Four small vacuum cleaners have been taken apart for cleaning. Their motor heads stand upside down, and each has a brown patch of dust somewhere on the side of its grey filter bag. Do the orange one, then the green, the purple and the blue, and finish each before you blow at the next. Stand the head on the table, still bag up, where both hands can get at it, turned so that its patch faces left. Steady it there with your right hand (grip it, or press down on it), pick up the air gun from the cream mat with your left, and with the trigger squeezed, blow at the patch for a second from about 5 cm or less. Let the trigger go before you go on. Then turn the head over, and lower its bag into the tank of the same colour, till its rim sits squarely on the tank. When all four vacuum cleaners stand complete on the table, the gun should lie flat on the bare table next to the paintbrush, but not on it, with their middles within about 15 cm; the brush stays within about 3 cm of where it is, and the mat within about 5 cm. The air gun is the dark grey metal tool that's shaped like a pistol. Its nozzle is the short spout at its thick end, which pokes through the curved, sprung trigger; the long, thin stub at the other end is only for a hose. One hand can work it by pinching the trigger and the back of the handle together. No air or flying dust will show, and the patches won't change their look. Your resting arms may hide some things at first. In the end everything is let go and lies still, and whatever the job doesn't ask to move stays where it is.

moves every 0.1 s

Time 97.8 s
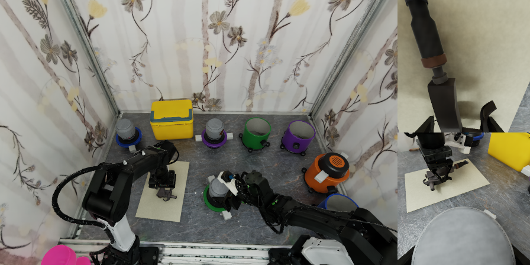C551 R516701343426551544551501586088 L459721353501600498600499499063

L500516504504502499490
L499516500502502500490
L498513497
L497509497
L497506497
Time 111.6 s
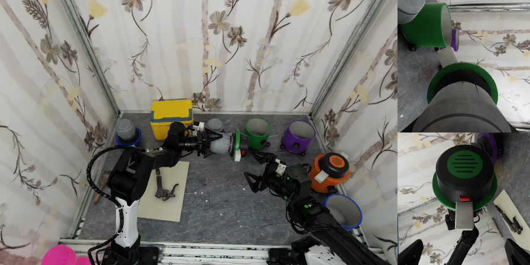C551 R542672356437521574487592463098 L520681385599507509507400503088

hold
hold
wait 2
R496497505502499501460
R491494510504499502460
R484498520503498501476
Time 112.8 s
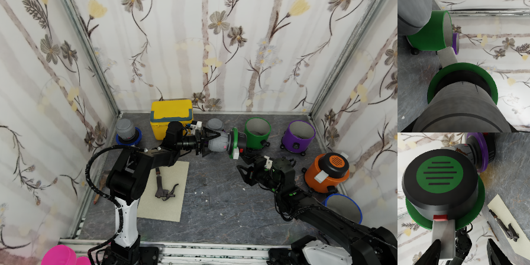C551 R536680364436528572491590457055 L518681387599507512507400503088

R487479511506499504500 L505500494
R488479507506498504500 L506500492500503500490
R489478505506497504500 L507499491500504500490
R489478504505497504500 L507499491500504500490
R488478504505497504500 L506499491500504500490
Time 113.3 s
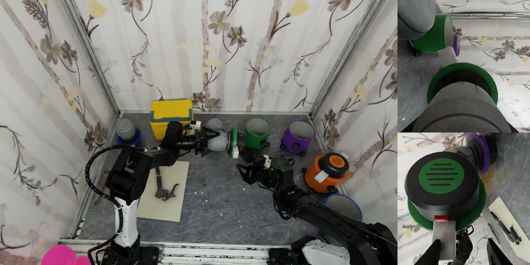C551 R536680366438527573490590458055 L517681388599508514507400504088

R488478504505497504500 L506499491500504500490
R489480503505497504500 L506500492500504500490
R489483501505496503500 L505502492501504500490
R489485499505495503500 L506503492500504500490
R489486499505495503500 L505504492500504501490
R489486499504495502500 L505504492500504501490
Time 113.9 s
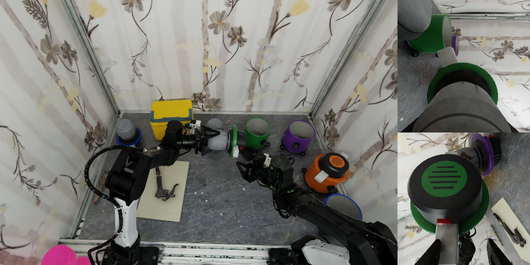C551 R536679368439526575489590459055 L517680388599507514507400504088

R489486498504495502500 L505504492500504501490
R489486498504495502500 L505504492501504500490
R489486498504495502500 L505504491501504500490
R489486498504495502500 L505504491501504500490
R489486498504495502500 L505504491501504500490
R489486498504495502500 L505504491501504500490
R489486498504495502500 L505504491501504500490
R483477502506491504460 L505504491501504500490
R477469506508487505460 L505504491501504500490
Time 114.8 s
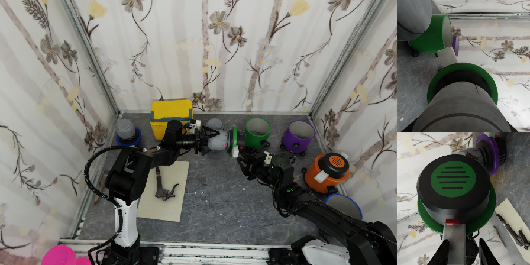C551 R536676370439524576487591461026 L517680388599507514507400504088

R476477502506486503477 L506504491500504500490
R478485495504486503500 L508504489500504500490
R481484491505487503500 L512504486500506500490
R482484490505488503500 L512504485500506500490
R482484491505488503500 L512504485500506500490
R482484490505488503500 L512504485500506500490
R482484490505488503500 L512504485500506500490
R482484490505488503500 L512504485500506500490
R482484490505488503500 L512504485500506500490
R482484491505488503500 L512504485500506500490
R482484491505488503500 L512504485500506500490
R482484490505488503500 L512504485500506500490
R482484490505488503500 L512504485500506500490
R482484490505488503500 L512504485500506500490
R482484491505488503500 L512504485500506500490
R500500500500500500500 L512504485500506500490
L512504485500506500490
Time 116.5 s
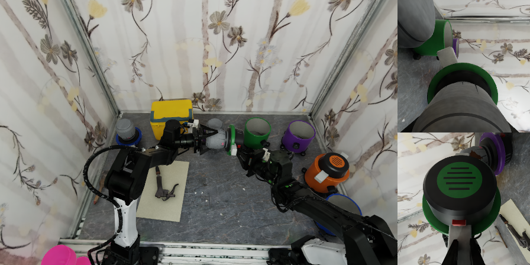C551 R535675372439524575488591461014 L515680390598507516507400504088

L512504485500506500490
R498499499 L512504486500506500490
R498498499 L511504486500505500490
R498498499 L511504486500505500490
R497498499 L508503490500504500490
R497498499 L503501497500502500490
R498498499 L500500500500500500490
R498498499
R497498498
R497498499
R497498499
R498498499
R498498499
R497498499
R497498499
R498498499
R498498499
R497498499
R497498499
R498498499
R498498499
R498499499
R499499500500500500500
R500500500
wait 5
R500500500500500500540
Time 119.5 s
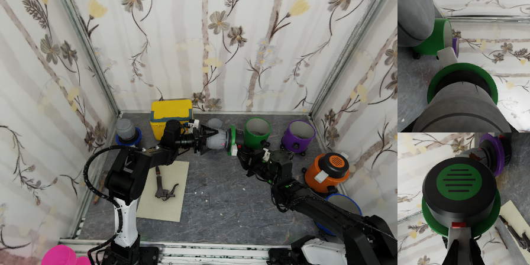C551 R535676372439524576488591461023 L516680389599507516507400504088

R500500500500500500540
R499499500501500500533
R503500501500501500513 L494502505
R505503502499502499506 L490502509
R505505502 L490502510500497500490
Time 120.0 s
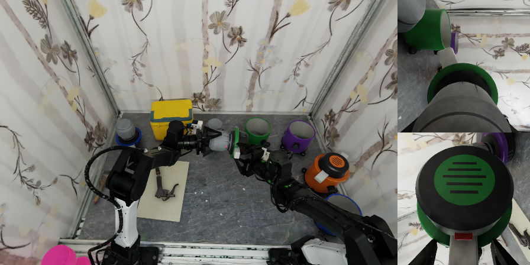C551 R533674371437523575488592462064 L519680386599507512507400504088

R497502502499497500500 L490502509500497500490
R490499502500492501500 L493501508
R487499503500491501500 L494502507499497500490
R488498503500492501500 L497502506
R494500502500495500500 L499502504
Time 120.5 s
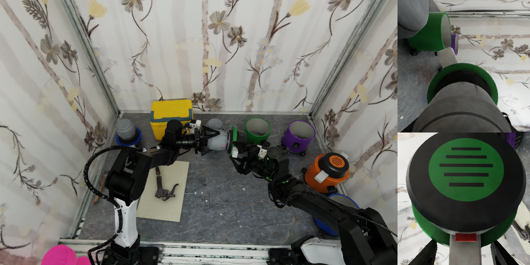C551 R529673372430521569489591461064 L517680388599507512507400503088

R499502501 L500502503
R502504500 L500502503
R504505501 L500502503
R504505501 L500501503
R505505502 L500501503
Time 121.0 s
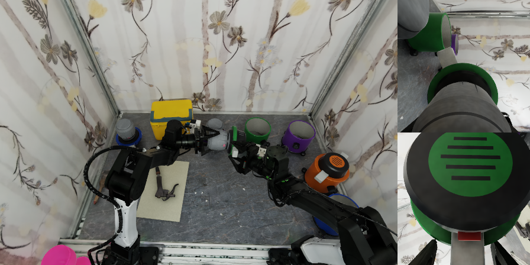C551 R528672372429521567490592461064 L517680388599507513507400504088

R504505501 L500501502
R503505500 L500501502
R501505500
R501505499
R501504499
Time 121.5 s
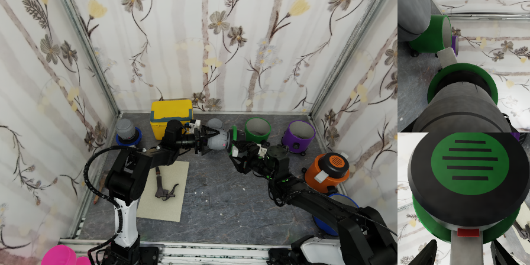C551 R528673372429521568490592461064 L517680388599507514507400504088

R501504499
R501504500
R501503500
R501502500
R501502500
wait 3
R503501497499502500479
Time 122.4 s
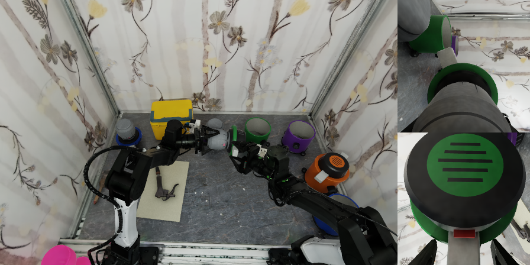C551 R529673372430522568490591461060 L517680388599507514507400504088

R507500495498504499479
R506500495498504500489
R505499496499503500500
R503499498
R501498499
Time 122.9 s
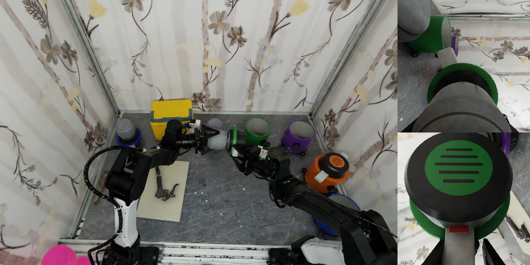C551 R530674371431524569491591459044 L517680388599507514507400504088

R501497499
R501496499
R501496499
R500497499
R500498499
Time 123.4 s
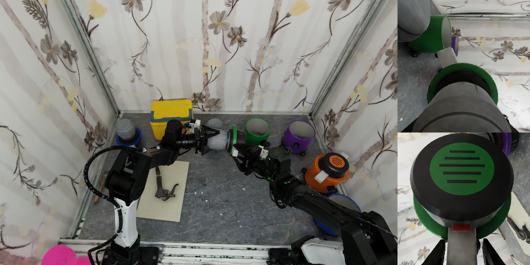C551 R531673372432523570490591460044 L517680388599507514507400504088

hold
hold
hold
hold
R499499500500500500468
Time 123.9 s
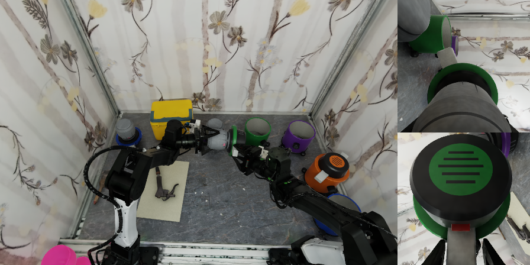C551 R531673371432523570489591460037 L517680388599507514507400504088

R500499500500500500468
R500500500500500500483
R500500500500500500483
R499500499500500500483
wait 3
R499486502505500501490 L499510500497500502514
R499472503510500503490 L499519499494499503512
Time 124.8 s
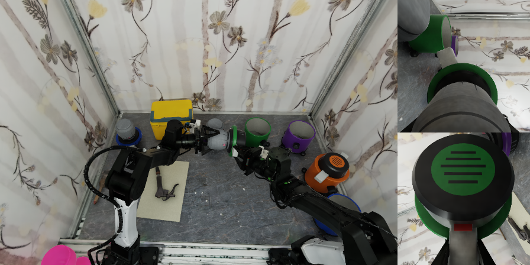C551 R531673372432523570489591460030 L517680388599507514507400504089

R498459504516499504490 L498528499490499505510
R497444504522499505490 L497540499486497507500
R497444504523499505490 L497541499486497507500
R497442504523499506490 L497542498486497507500
R497441504524499506490 L486541496485499507500
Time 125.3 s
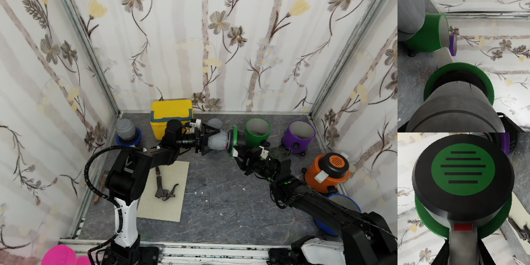C551 R531673372433523570488590459030 L517679388599506513506400503099

R497439504524499506490 L475540494484501507500
R497438504525499506490 L452544495483499509500
R499436505525499506490 L431548497481496512500
R500436506526500506490 L431552490481493517500
R499432506527500507490 L446552475480494520500
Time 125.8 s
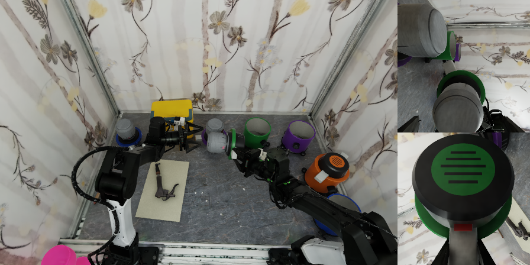C551 R530676370432527568490589455030 L500680393598509518509400503099

R499427507529500508490 L466556459479497524500
R498425508530499508490 L475562451477498527500
R498424508531499508490 L471568449476497531500
R497424508531499508490 L468571446475497534500
R497424508530499509490 L461572441475498540500
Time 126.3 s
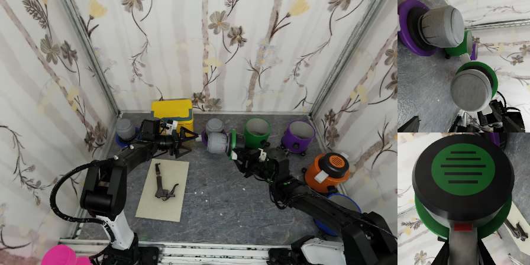C551 R531676370433528569492589456030 L491682384592533522533406503099

R497425508529499510490 L455569437475500544500
R497428508527499510490 L447565432475502550500
R498435507525500510490 L439563425474504556500
R500452507520501504490 L432561418473507561500
R502472508514502497490 L427559412471508565500
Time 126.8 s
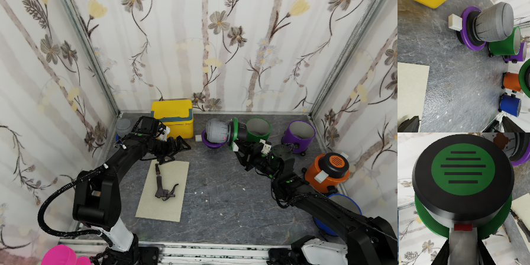C551 R530663372432514572489595471030 L477690376563574524575434507099

R506484512509505489490 L426556411470510567500
R509492515505507483490 L423552412470511568500
R513495519503510478490 L434557421472510557500
R515496521502511475490 L445562428473509546500
R516499522501510473490 L454562433473506533500
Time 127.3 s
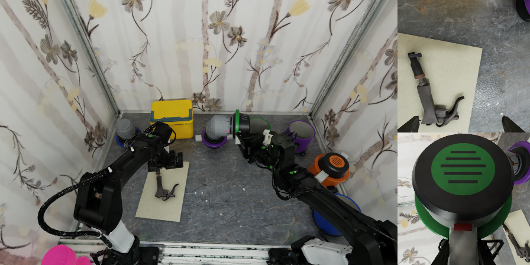C551 R533658376439523576507597476030 L466699366520596518598479504099

R516503523500509471490 L459560435472504526500
R515509525497508470490 L464546443474503520500
R516516526493507470490 L469534448477503517500
R518520525490507470490 L472528450478503515500
R520521524489507471490 L473527448477503515500
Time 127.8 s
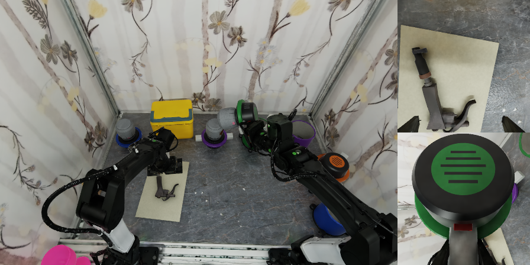C551 R538653384456543579539588474030 L464707365511598516599488504099

R522520521488508472490 L473527447476503514500
R522519520488508472490 L473527446476503514500
R522518518487508472490 L473527447476503514500
R523518517487508471490 L473526447477503514500
R524519515486509470490 L473526447477503514500
